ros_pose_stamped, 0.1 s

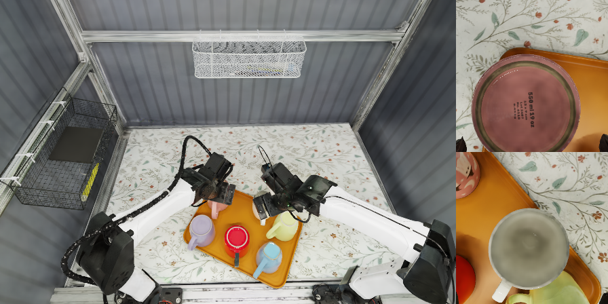R 253 -86 161, 42 17 -89, 38 -93 0, 97. L 311 100 136, 44 -13 -89, -29 -96 0, 97. Camera -118 60 882, 63 -1 -78, -2 -100 -1
right_pose: {position: {x: 0.2532, y: -0.0858, z: 0.1612}, orientation: {x: -0.954, y: -0.188, z: -0.229, w: 0.044}}
right_gripper: {position: 0.0968}
left_pose: {position: {x: 0.3106, y: 0.0997, z: 0.1355}, orientation: {x: 0.961, y: -0.140, z: 0.235, w: 0.036}}
left_gripper: {position: 0.0974}

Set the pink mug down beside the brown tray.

right_pose: {position: {x: 0.2533, y: -0.0858, z: 0.1612}, orientation: {x: -0.954, y: -0.188, z: -0.228, w: 0.044}}
right_gripper: {position: 0.0973}
left_pose: {position: {x: 0.3322, y: 0.0944, z: 0.1017}, orientation: {x: 0.961, y: -0.138, z: 0.237, w: 0.040}}
left_gripper: {position: 0.0973}
